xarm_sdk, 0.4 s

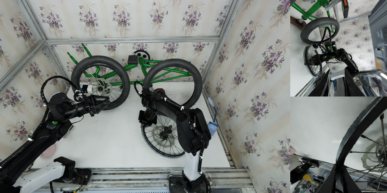R 266 -52 113, -13 33 -94, -6 -95 -32, 15. L 255 112 340, 49 -87 -1, -18 -11 98, 34. Camera -156 -99 840, 67 5 -74, 8 -100 0
right.set_servo_cartesian([266.3, -51.6, 113.2, -161.1, 7.9, -0.7])
right.set_gripper_position(131)
left.set_servo_cartesian([255.0, 112.3, 340.3, 90.5, -12.3, 29.2])
left.set_gripper_position(304)

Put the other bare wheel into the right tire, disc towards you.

right.set_servo_cartesian([271.6, -65.1, 143.2, -153.9, 5.9, -2.1])
right.set_gripper_position(0)
left.set_gripper_position(312)
